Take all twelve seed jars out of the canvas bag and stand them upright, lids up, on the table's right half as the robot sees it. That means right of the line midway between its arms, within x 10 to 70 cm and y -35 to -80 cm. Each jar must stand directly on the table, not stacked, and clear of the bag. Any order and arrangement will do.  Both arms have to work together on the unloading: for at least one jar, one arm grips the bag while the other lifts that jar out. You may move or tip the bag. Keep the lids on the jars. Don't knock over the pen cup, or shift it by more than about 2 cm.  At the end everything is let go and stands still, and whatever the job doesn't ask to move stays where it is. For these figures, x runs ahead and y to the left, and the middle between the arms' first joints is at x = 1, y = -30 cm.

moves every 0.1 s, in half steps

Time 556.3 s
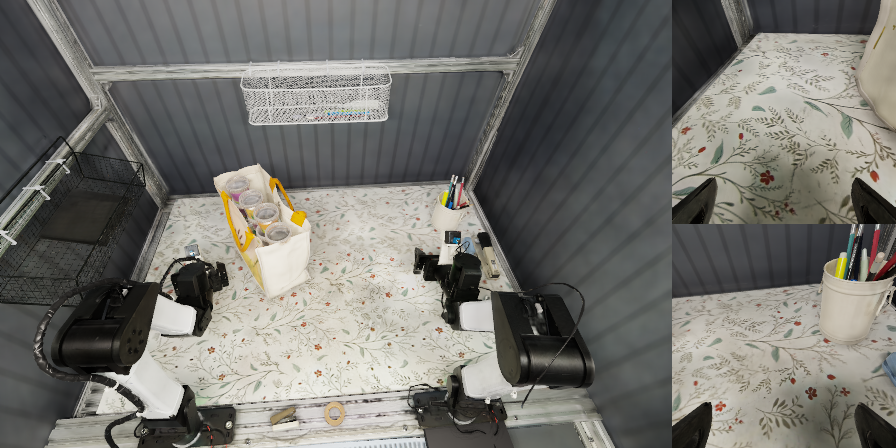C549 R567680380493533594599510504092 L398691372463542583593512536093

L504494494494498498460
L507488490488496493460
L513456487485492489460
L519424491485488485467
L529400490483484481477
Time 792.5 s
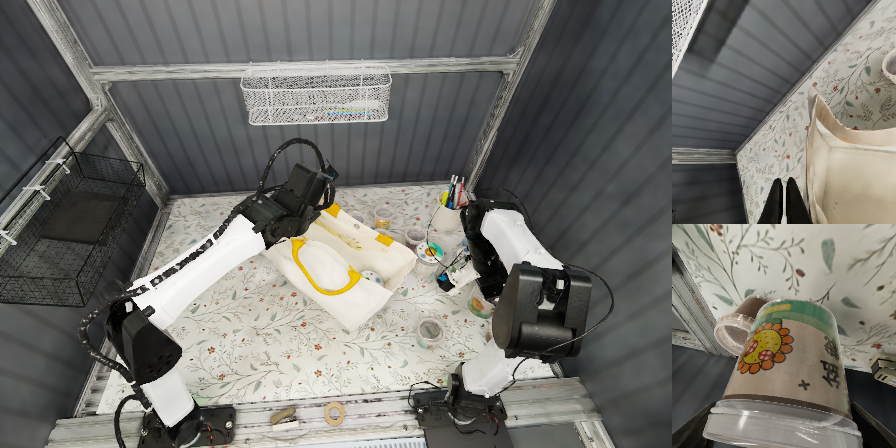C549 R595672342540589477499525597083 L473630383487552584565568468006

R517518561525496487500
R517518563525496487500
R515518559523496489500
R511514553523498491500
R508510546522500495500
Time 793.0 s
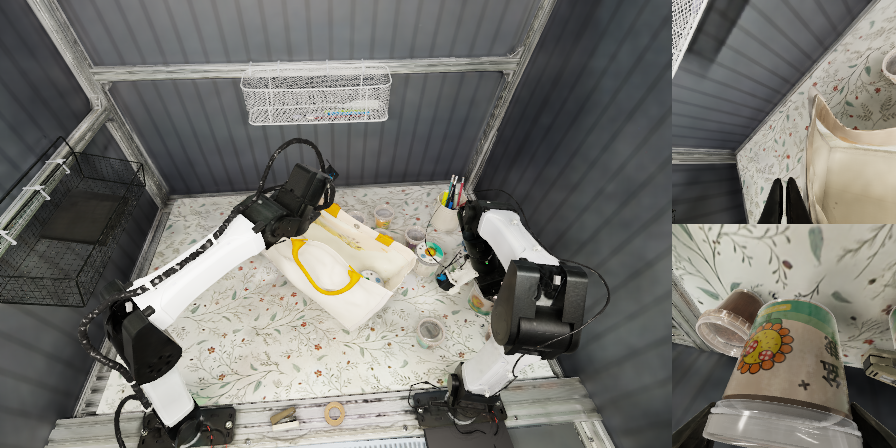C549 R597674345544588480498523597083 L473630383487552584565568468006

R506504538520500497500
R504502532516500497500
R503502524512500499500
R501500516508500498500
R500500508
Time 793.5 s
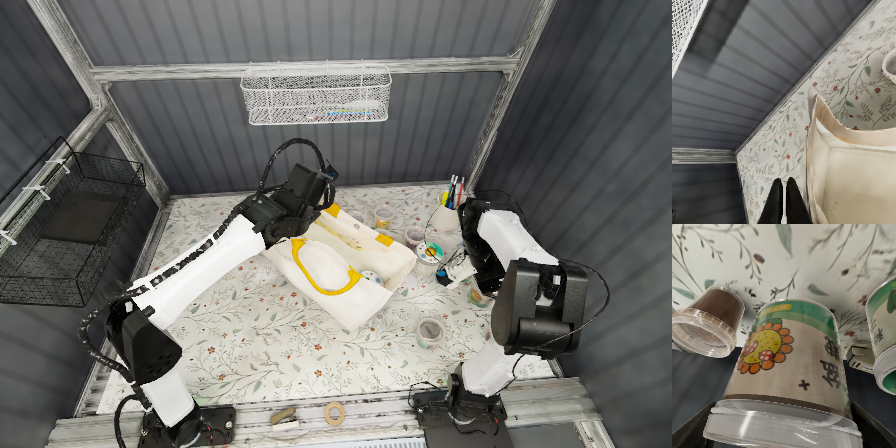C549 R598674349545588487498516599083 L473630383487552584565568468006

hold
hold
hold
hold
R500512498504502502500
R500524498508500502500
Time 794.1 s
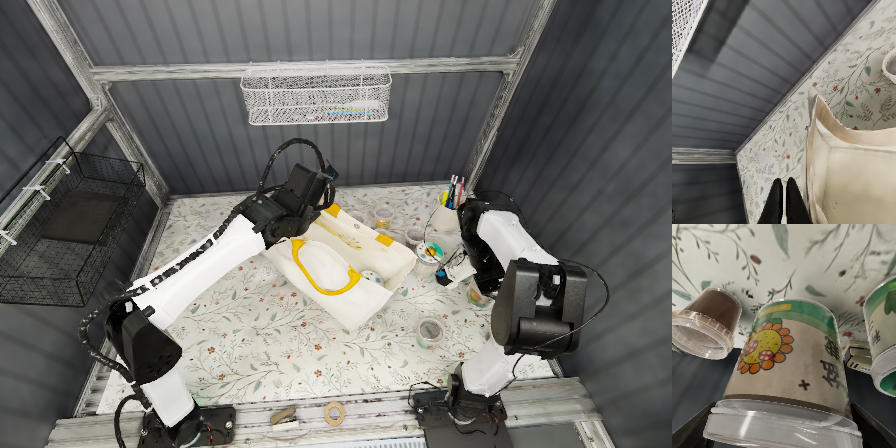C549 R597676349545588487498516599083 L473630383487552584565568468006

R500532498510500503500
R500530502514500503500
R500522508514502503500
R501518510514502503500
R501514510512502503500
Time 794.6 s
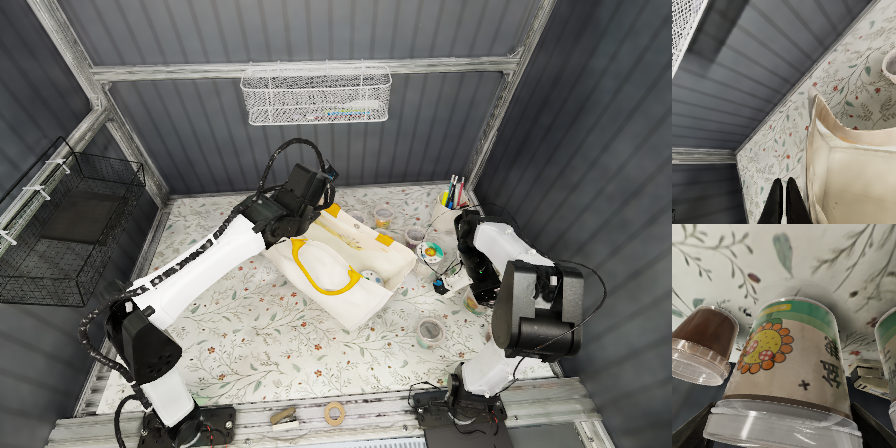C549 R597682347545588488497514599083 L473630383487552584565568468006

R500514508510502503500
R500510506506502504500
R500510504506502504500
R500512500504502504500
R498516496500502504500
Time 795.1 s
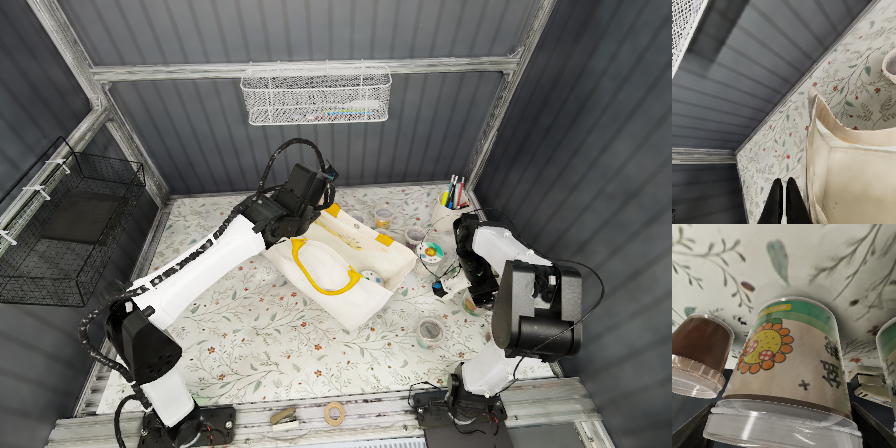C549 R597685347546588490497513599083 L473630383487552584565568468006

R498510498
R498504500
R500504500502502504514
R500504500502502504508
R500504500502502504506
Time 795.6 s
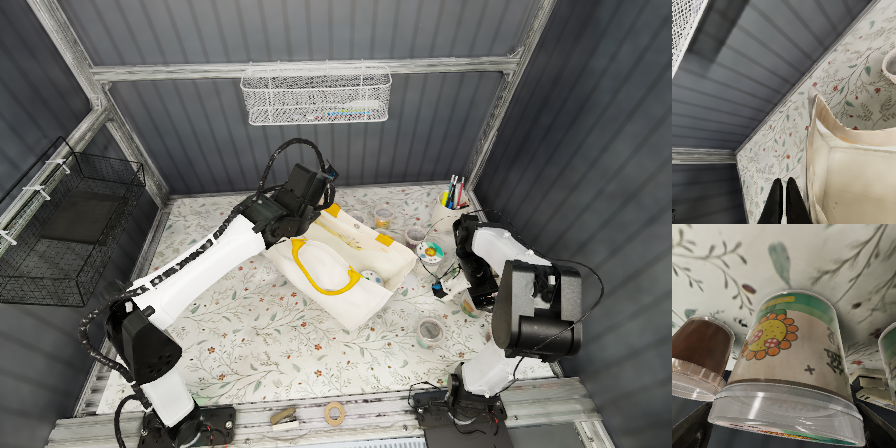C549 R597686347545588490497513599090 L473630383487552584565568468006

hold
R498504500
hold
hold
hold
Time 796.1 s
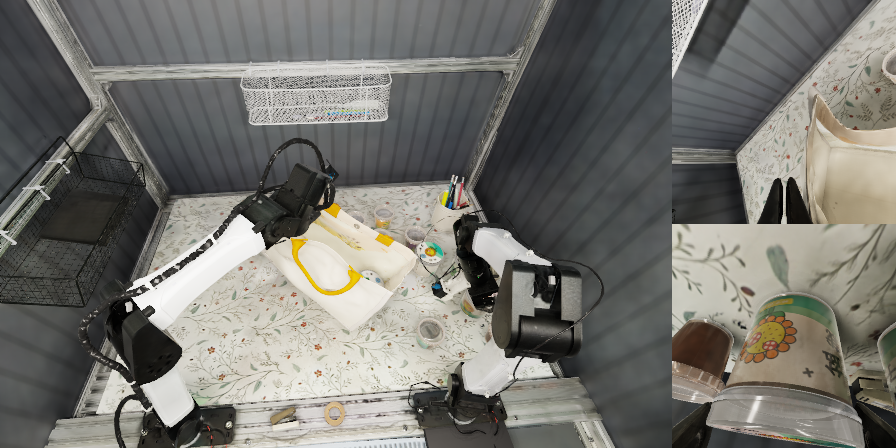C549 R597686347545589490497513599090 L473630383487552584565568468006

hold
hold
hold
hold
L494510502500502494495
L486520505501502486495
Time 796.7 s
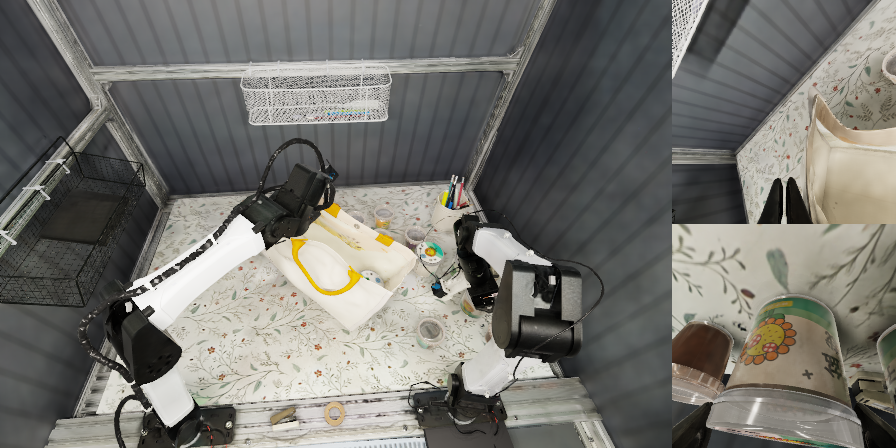C549 R597687347544589490497512599090 L473630383487552584566568468006

L476536507501504480495
L467546510499504474495
R492486498498500500500 L467552512498506472495
R486472497 L469556514498506472495
R468450498500504506500 L473556515498506470495
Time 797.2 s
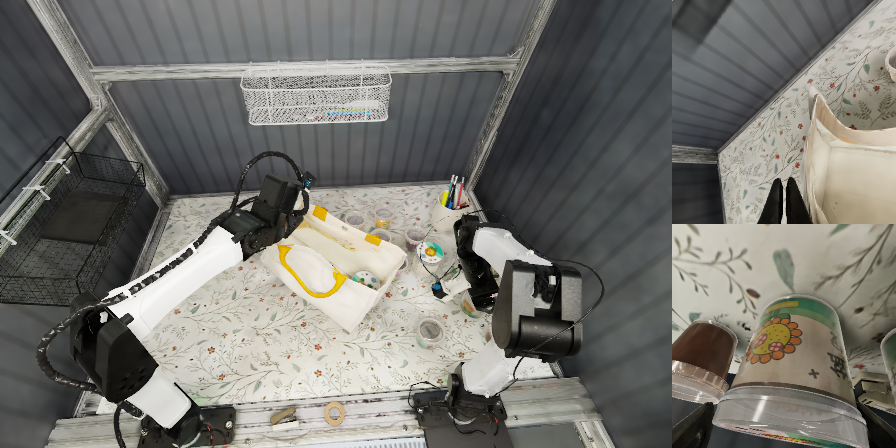C549 R597686346544589489497514599090 L464637383493554584573560467006

R454430504503506510500 L475556513500506470495
R436422503511512519494 L477556513500508470495
R424428492515518527494 L479554511500508472495
R441452485511516525489 L493538510501508478495
R437454485511518527489 L500532508501506480495
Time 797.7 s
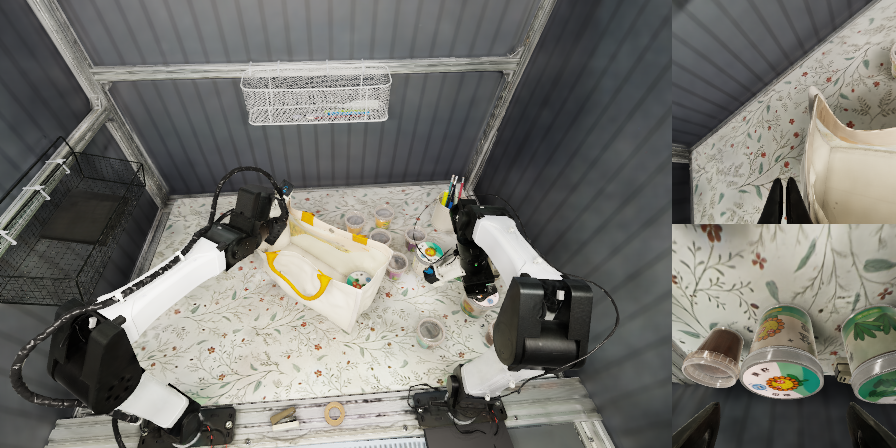C549 R587674348533594495502505600079 L455647385502556583581547466006

R431450488512518531489 L496528508501506482495
R440458495511514525489 L498522506501504484495
R436450495515516527489 L500522504499506486495
R430448492514518531491 L500520504499504486495
R418438494518522535495 L500522504499504486495
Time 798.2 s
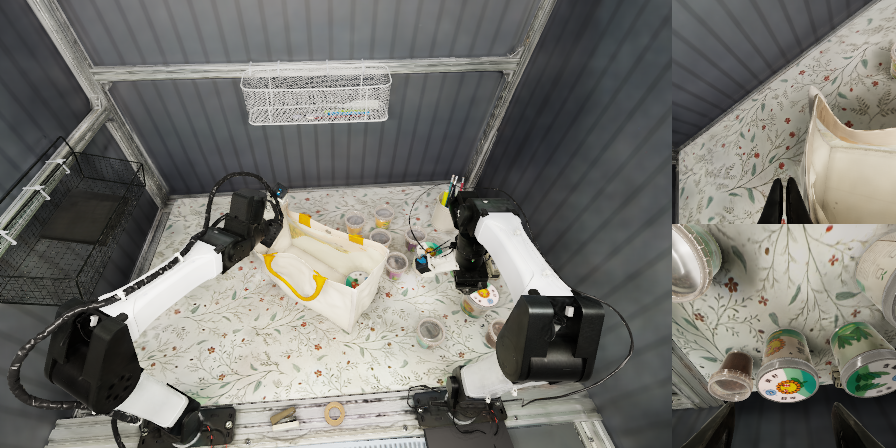C549 R578667347520598500508499600062 L453651386505557582583543465006

R412432495522522539500 L500522504499504486495
R410434493520524539500 L502520504499506488495
R412438493518524539500 L502518504499506488495
R410440495514524537500 L502520504499504488495
R412442497514524537500 L502522506499504488495
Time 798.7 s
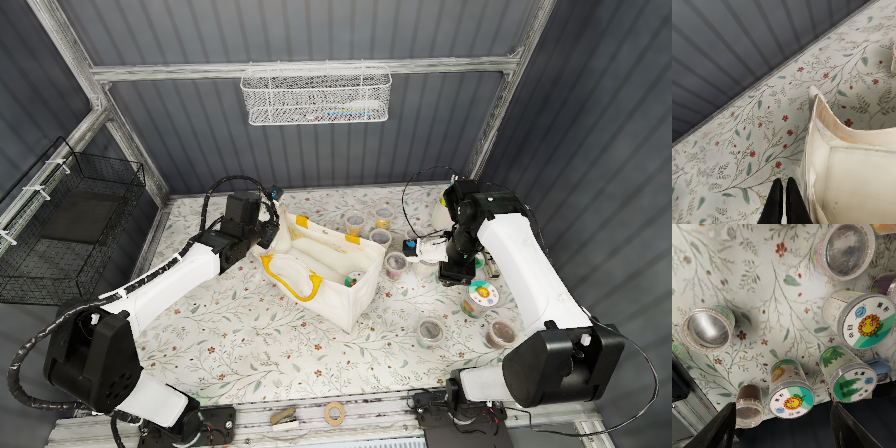C549 R563656347500599512520488597060 L451654387507557582585539465006

R410444497512524535500 L504516504499504490495
R410444499510526535500 L508512504500504492495
R408446501508526532500 L510510505500504492495
R408448503506526530500 L510510503500504492495
R408454501502526528500 L510510505500504492495
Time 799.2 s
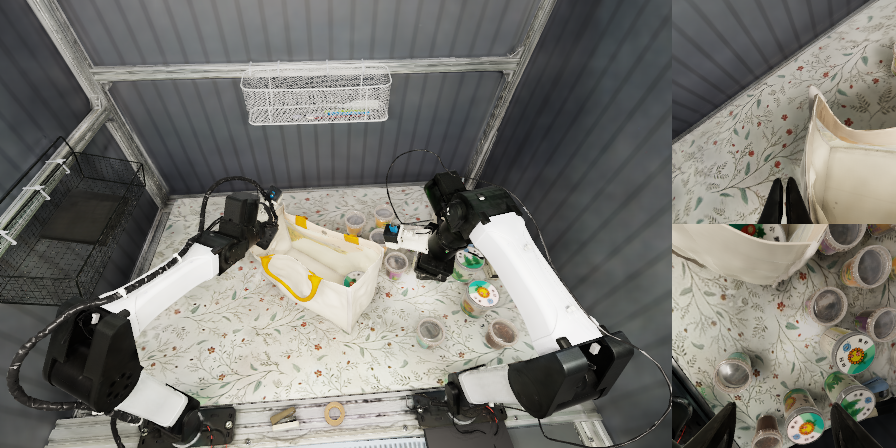C549 R546647346485597520534486593060 L450655387508558581585538464006

R408456503501526526500 L510510503500504492495
R405464507497526524500 L508510502500504494495
R403470509493526520500 L508508502498502494495
R403478511491524518500 L508508500
R405482511491524516500 L506506500
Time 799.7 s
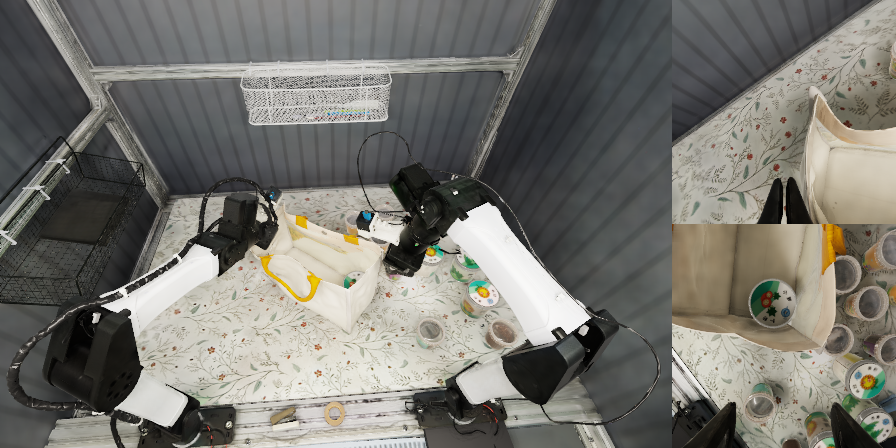C549 R531642346478595520542491590060 L451655387510557582585538464006

R417488512493522514500 L504506500
R425490512493520512500 L504506500
R435492513495516510500 L504506500
R441492515498514508500 L504506500
R449494513498512506500 L504506500
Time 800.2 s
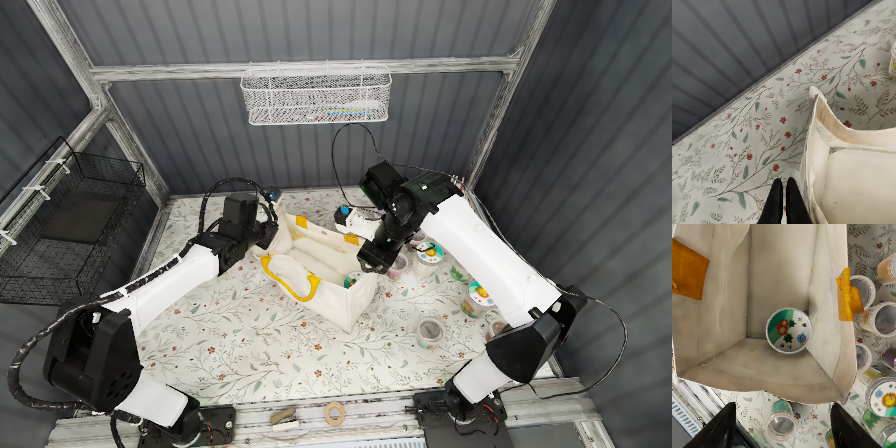C549 R517642347476596516550498587060 L451655387510557582585537464006

R455494514500510504500 L502506500
R461494514500508504500 L502504500
R465494512500508504500 L502504500
R473494511502506504500 L502504500
R474494509502506502500 L500504500
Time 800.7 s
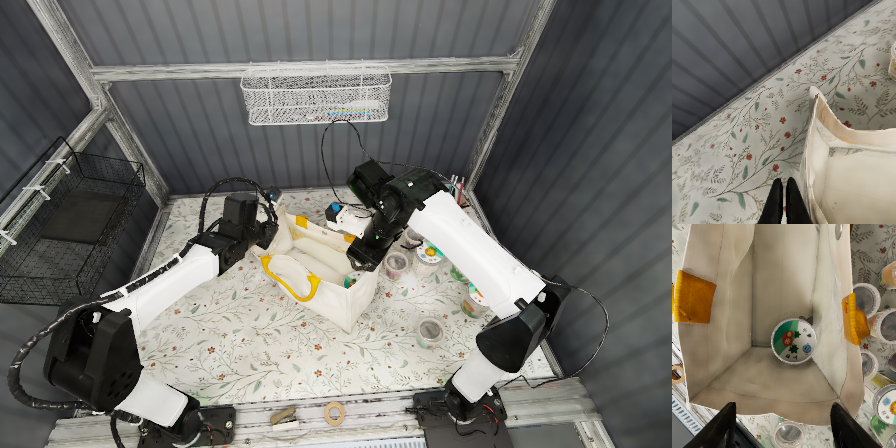C549 R513642348476596515552500585060 L451655387510557582585537464006

R472494508502506502500 L500504500
R469496510502506502500 L502504500
R469498510 L502504500
R475496511 L502504500
R477494509 L502504500
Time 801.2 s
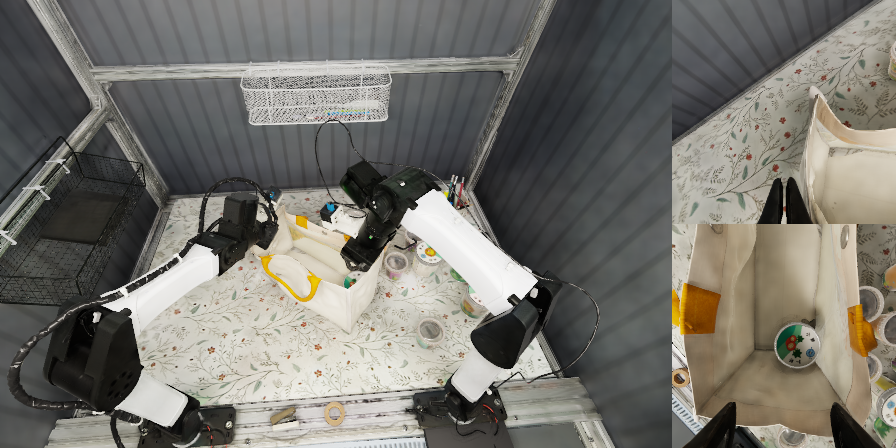C549 R511642348476596515553500585060 L451655387510557582585537464006

R481492509 L502504500
R483494509 L500504500
R483494509 L500504500
R483494509 L500504500
R486494507 L502504498
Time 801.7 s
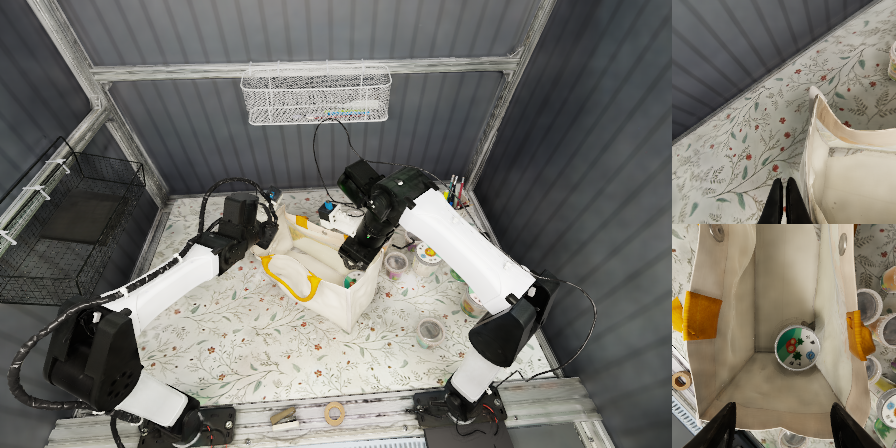C549 R509642349476596515554500584060 L451655387510557582585537464006

R490496505 L502504498
R494498506 L500504500
R496498504 L498504500
R498498504 L500504500
L502504498
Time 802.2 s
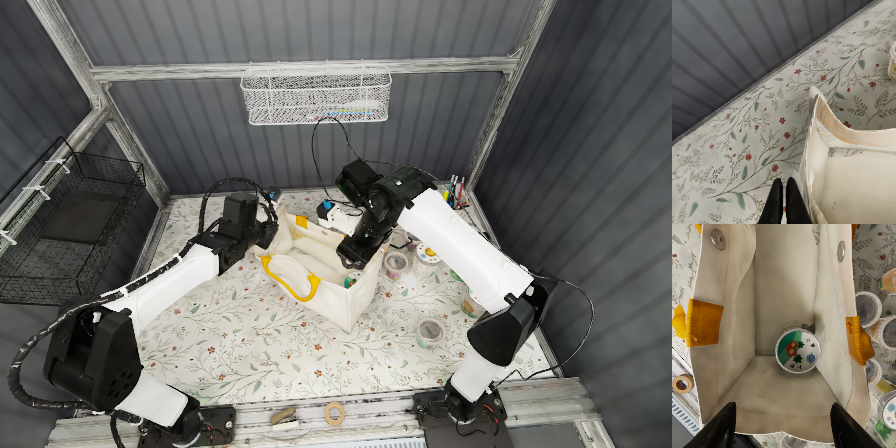C549 R508642349475596516555500584060 L451655387510557582586537464006

L500504498
L498504500
L498504500
R500514500496498496500 L500504500
R498530500495498490500 L502504498
R498554500489496479500 L500504498
R500574498488496471500 L500504500
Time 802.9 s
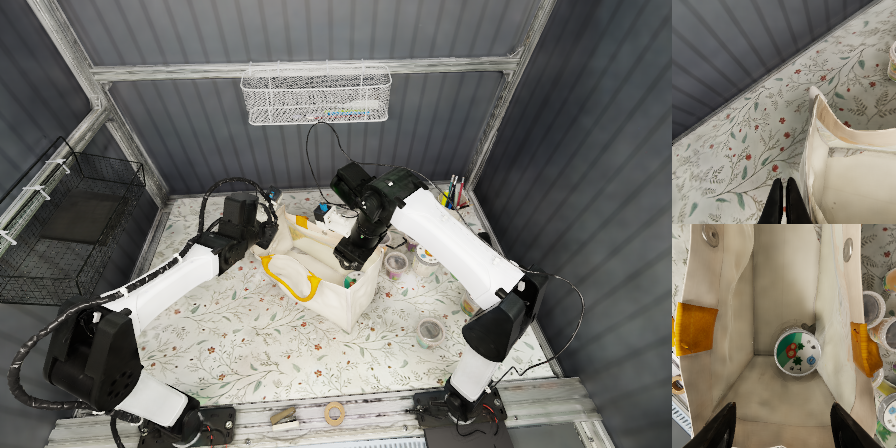C549 R507645350479597514554499584060 L451655387510557582586537464006

R506586500488498465500 L500504500
R516590501492500460500 L500504500
R524588505498504458500 L500504500
R530584510506506456500 L498504500
R530572510508504460500 L500504500
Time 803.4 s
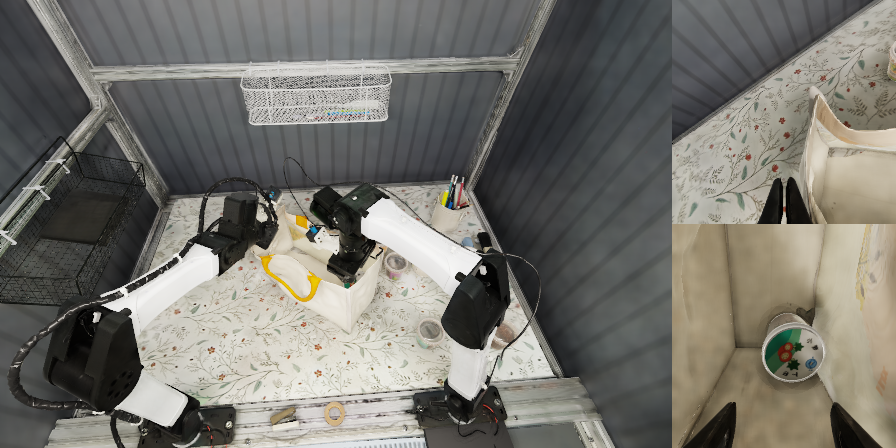C549 R508661351502599511552489585060 L451655387510557582586537464006

R528564509510502462500 L500504500
R526552507508498468513 L500504500
R524550503503496472513 L498504500
R522542501501496476508 L498504500
R520536501501494480500 L500504500
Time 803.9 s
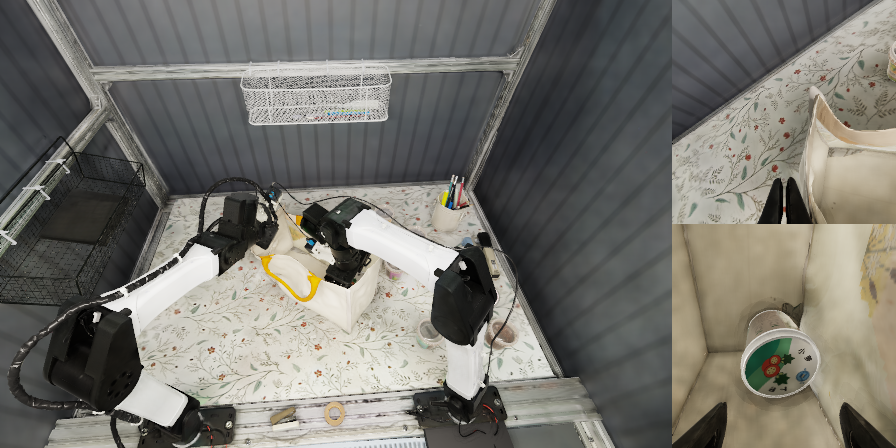C549 R509670353516597517548478585073 L451655387510557582586537464006

R520532497499494482500 L500504500
R520530495499494482500 L500504498
R518530495497492482500 L498504500
R518530495497492482500 L498504500
R518530493495492482500 L498504500
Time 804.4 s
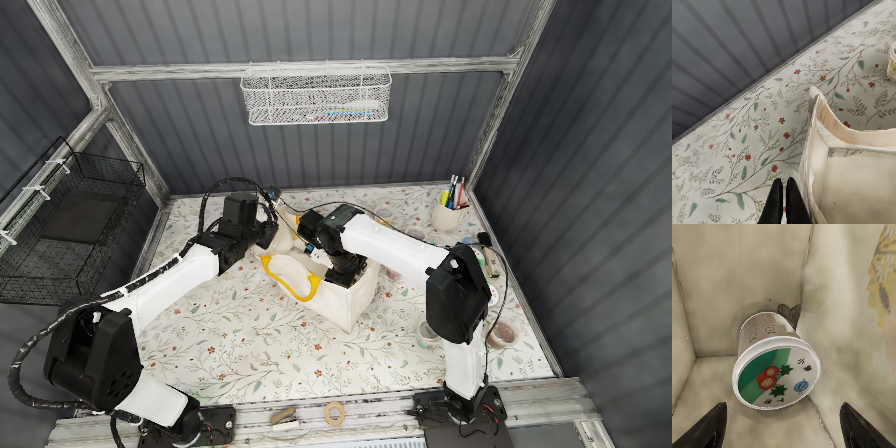C549 R509673354520596519546474585073 L451655387511557582586537464006

R521530491495492484500 L500504500
R519524491495492486500 L500504500
R519518489495494488500 L498504500
R517514491495496488500 L498504500
R519512489495496488500 L498504500
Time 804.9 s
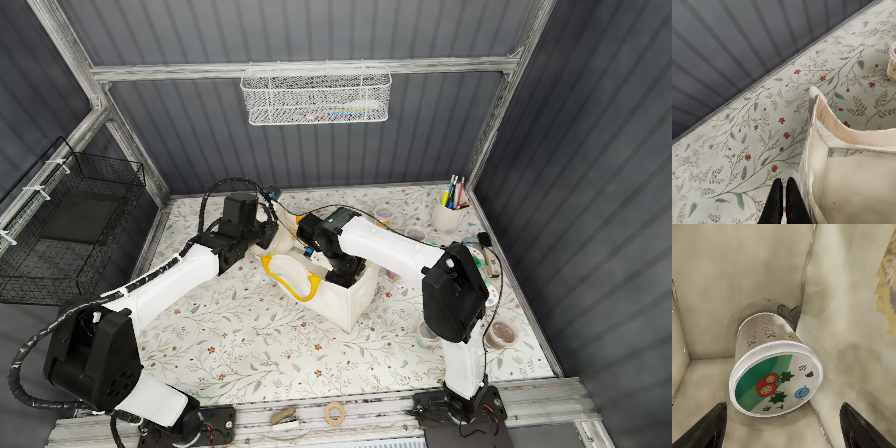C549 R509675354522596519543473586073 L451655387511557582586537464006

R519512489495496488500 L498504500
R519510489495496490500 L498504500
R519510489495496490500 L500504500
R515508491494498492500 L500504500
R510504493496498494500 L498504500
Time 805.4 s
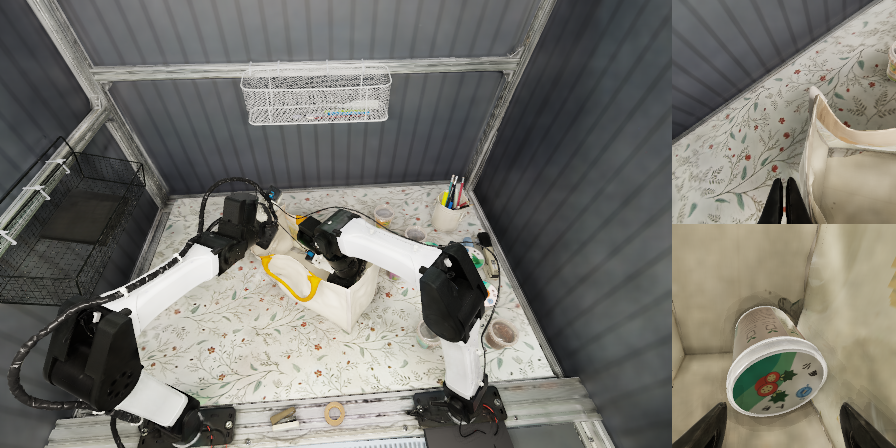C549 R511676354525595518541473587073 L451655387511557582586536463006

R506502496 L498504500
R504500496 L498504500
L500504500
L498504500
L498504500
L498504500
R498502502500500502508 L498504500
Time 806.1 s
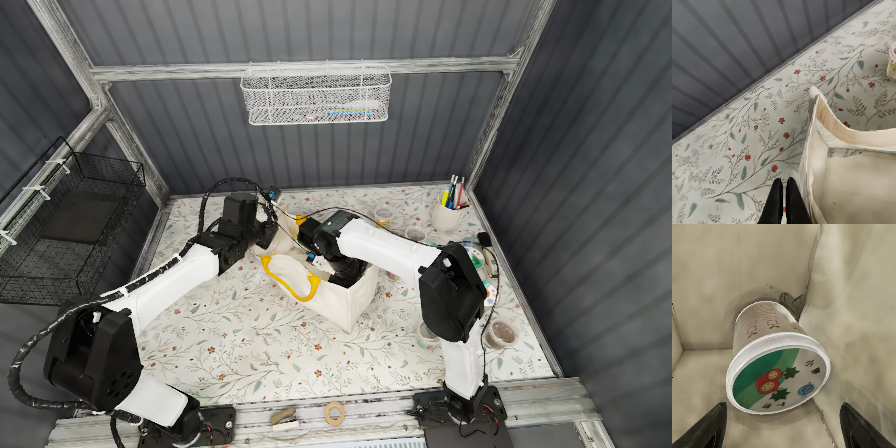C549 R512677353527595517540473587073 L451655387511557582586536463006

R498506504500500502508 L498504500
R498506504500500502515 L498504500
R500504502500502502512 L498504500
R500504502500502500507 L498504500
R500504498 L498504500
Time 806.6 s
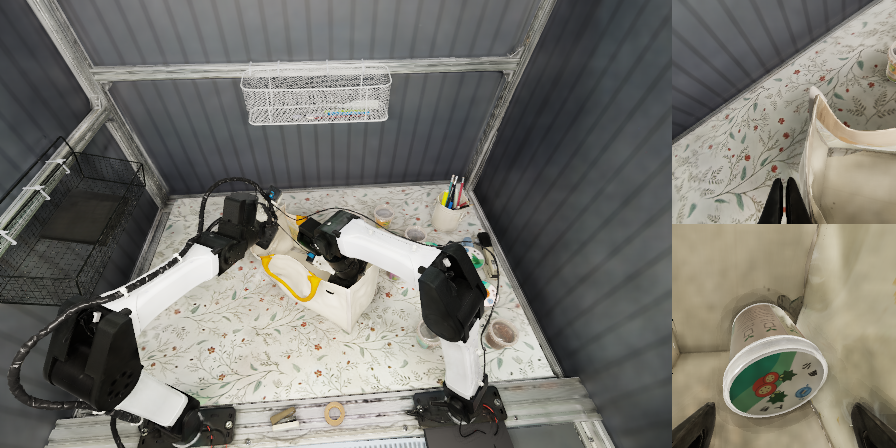C549 R512677354527595518540472587088 L451655387511557582586536463006

L498504500
L498504500
R500514500 L498504500
R500524502500502500500 L498504500
R502534506500502496500 L496504500
R502538508500500494500 L496504500
R501534510502500492500 L496504500
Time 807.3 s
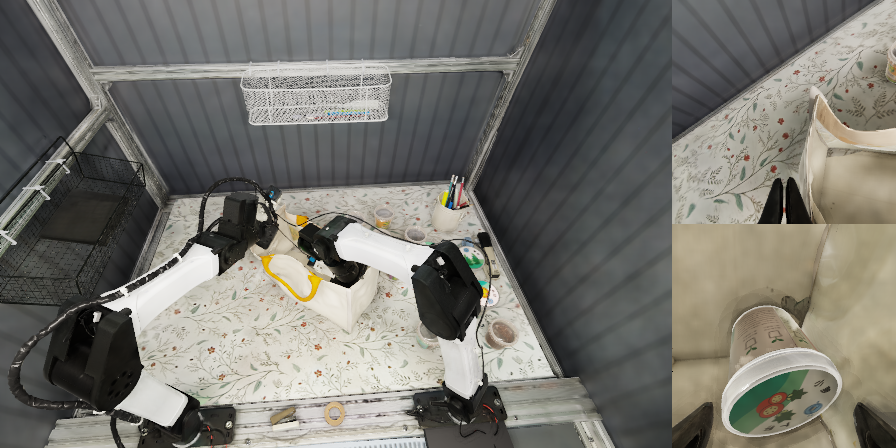C549 R513682353530594517540472587091 L451655387511557582586536463006

R499524514504500494500 L496504500
R497516516506500496500 L496504500
R497514516508500498500 L496504498
R497514514508500498500 L498504498
R497516514508502500500 L498504498
